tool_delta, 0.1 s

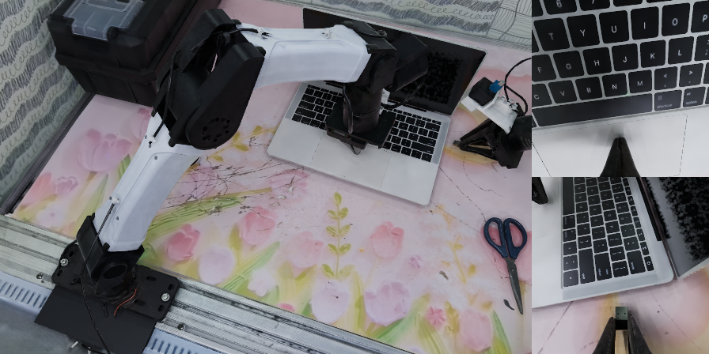R 348 674 482, -60 72 35, 54 4 84, 13. L 147 675 476, 9 99 5, 87 -6 -49, 0. Camera 699, -3 85 52, 100 3 0

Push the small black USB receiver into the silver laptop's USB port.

R507513505497501498487 L492494528503496500500
